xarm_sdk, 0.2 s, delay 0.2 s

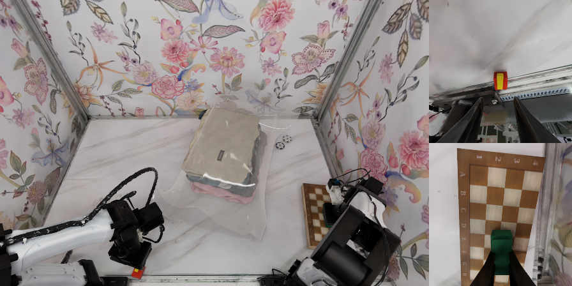R 211 -462 50, 25 0 -97, -3 -100 -1, 21. L 64 182 68, -20 7 -98, -28 -96 -1, 51. Camera -133 -67 876, 64 0 -77, 0 -100 -1
right.set_servo_cartesian([210.7, -462.3, 50.1, -179.6, -14.5, -2.0])
right.set_gripper_position(182)
left.set_servo_cartesian([63.7, 181.6, 67.9, -179.2, 12.5, -16.1])
left.set_gripper_position(446)

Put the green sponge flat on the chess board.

right.set_servo_cartesian([210.5, -462.2, 51.2, -179.6, -14.5, -2.0])
right.set_gripper_position(436)
left.set_gripper_position(441)
